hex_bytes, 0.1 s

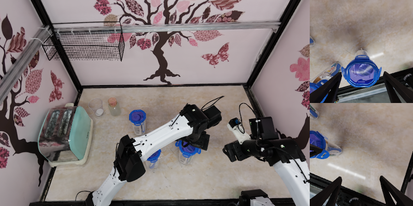R 310 694 331, -19 87 45, 93 0 37, 83. L 137 714 367, 5 98 19, 94 1 -34, 92. Camera 882, -2 77 64, 100 2 0

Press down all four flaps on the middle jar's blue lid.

8008008008008008001AD800800800800800800000
